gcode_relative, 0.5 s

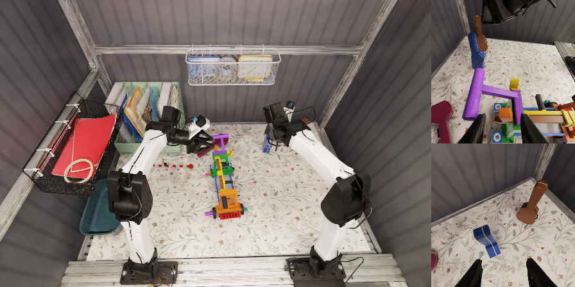R 487 -227 249, 69 -37 -63, -49 -87 -3, 47. L 411 78 256, 8 -92 -39, -99 -10 4, 36. Camera -107 67 894, 63 -1 -78, -2 -100 0

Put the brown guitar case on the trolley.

T1 G91 G1 X28.4 Y-64.4 Z-5.7 A-2.5 B-2.5 C-12.1 S46.6
T2 G91 G1 X0.7 Y-0.5 Z0.2 A0.2 B-0.3 C0.0 S36.8
